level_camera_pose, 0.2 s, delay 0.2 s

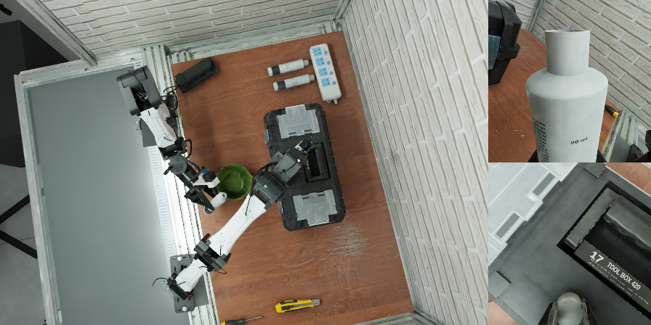R 146 1129 155, 36 84 41, 74 1 -67, 20. L -105 1170 19, 69 10 -72, -59 -51 -63, 34. Camera 1332, -1 99 13, 100 1 0
R537782289536584541574501433020 L474793255569510428441449437034

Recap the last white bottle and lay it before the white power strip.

R531774282532584544580501440000 L472793251571508430432485428000
